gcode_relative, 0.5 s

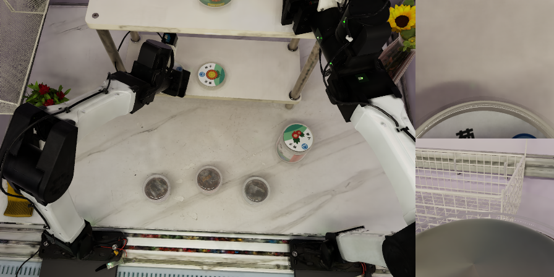R 465 -172 394, 96 28 -4, 28 -96 0, 82. L 448 114 89, 64 -19 -74, -30 -96 -1, 82. Camera -41 -5 868, 36 1 -93, 4 -100 0

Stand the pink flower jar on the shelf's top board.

T1 G91 G1 X3.8 Y10.7 Z-26.0 A-0.7 B2.2 C2.1 S41.9
T2 G91 G1 X7.2 Y-2.5 Z-4.3 A0.4 B1.1 C0.3 S41.3
